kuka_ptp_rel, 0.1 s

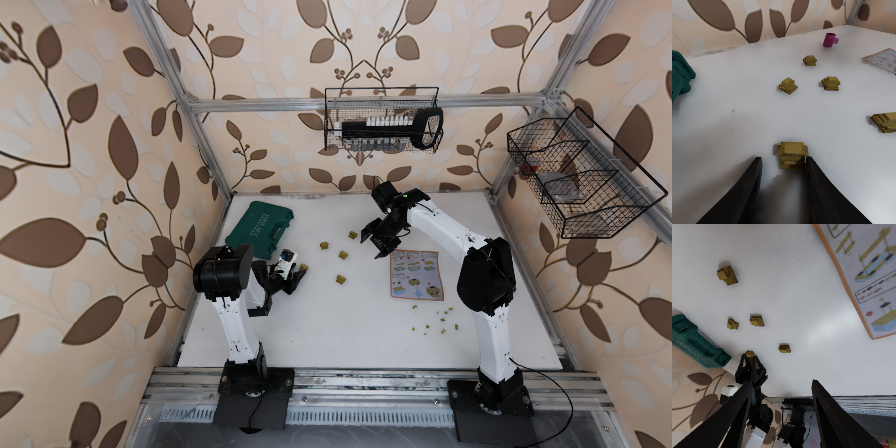R joints 33 124 114 -66 -19 78, 370 1 139, 1 40 -92, -68 -67 -30, 61. L joints 6 115 21 60 36 21, 357 248 13, 74 -51 -44, -56 -83 1, 46. Camera -135 51 881, 63 7 -78, 7 -100 -4

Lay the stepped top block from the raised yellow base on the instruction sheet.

R: GRIP(60.0)
L: PTP_REL {A1 0.13, A2 0.33, A3 0.13, A4 0.19, A5 0.10, A6 0.07}
L: GRIP(44.9)
